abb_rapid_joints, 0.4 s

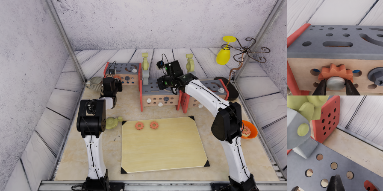R joints 32 132 126 -35 -1 0, 539 19 196, 65 39 -65, 51 -86 0, 0. L joints 1 126 78 32 1 -1, 618 301 132, 97 -2 -26, -2 -100 1, 26. Camera -125 94 848, 65 2 -76, 1 -100 -2
T_ROB_R: MoveAbsJ [32.0,131.6,125.6,-35.1,-0.6,0.2], vmax, fine, tool0;
T_ROB_R: g_MoveTo 0.0;
T_ROB_L: MoveAbsJ [0.5,126.0,77.8,31.8,0.5,-0.9], vmax, fine, tool0;
T_ROB_L: g_MoveTo 26.1;

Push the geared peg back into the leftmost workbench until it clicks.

T_ROB_R: MoveAbsJ [32.0,133.2,126.4,-35.2,-0.9,-0.2], vmax, fine, tool0;
T_ROB_L: MoveAbsJ [0.7,126.4,77.4,32.2,-1.2,-1.1], vmax, fine, tool0;
T_ROB_L: g_MoveTo 9.6;
